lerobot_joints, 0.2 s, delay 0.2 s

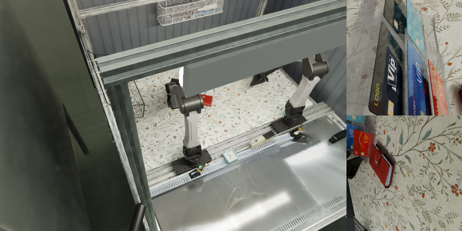R joints -10 92 54 -46 -54 9, 256 -206 116, 20 79 -58, -17 -56 -81, 0. L joints -6 103 42 23 33 21, 392 184 24, 60 -61 -52, -70 -72 2, 61. Camera -483 624 1173, 55 -24 -80, -40 -91 0
{"right_j1.pos": -10.2, "right_j2.pos": 92.0, "right_j3.pos": 54.3, "right_j4.pos": -46.2, "right_j5.pos": -54.3, "right_j6.pos": 8.8, "right_grip.pos": 0, "left_j1.pos": -6.1, "left_j2.pos": 103.3, "left_j3.pos": 41.8, "left_j4.pos": 23.5, "left_j5.pos": 32.6, "left_j6.pos": 21.2, "left_grip.pos": 83}

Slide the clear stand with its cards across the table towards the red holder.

{"right_j1.pos": -10.2, "right_j2.pos": 92.0, "right_j3.pos": 54.3, "right_j4.pos": -46.2, "right_j5.pos": -54.3, "right_j6.pos": 8.8, "right_grip.pos": 0, "left_j1.pos": -6.6, "left_j2.pos": 104.0, "left_j3.pos": 41.7, "left_j4.pos": 25.0, "left_j5.pos": 31.6, "left_j6.pos": 21.0, "left_grip.pos": 83}
